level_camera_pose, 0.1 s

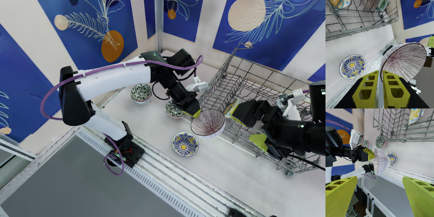R 215 353 189, -40 73 55, 69 64 -35, 91. L 119 458 293, 63 62 -47, 27 -74 -62, 4. Camera 708, 0 82 58, 100 0 0
R554588297460573555569564465091 L530615323563562453527426438004

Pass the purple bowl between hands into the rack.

R552589299460571558569565468092 L532611325569556453519424438000
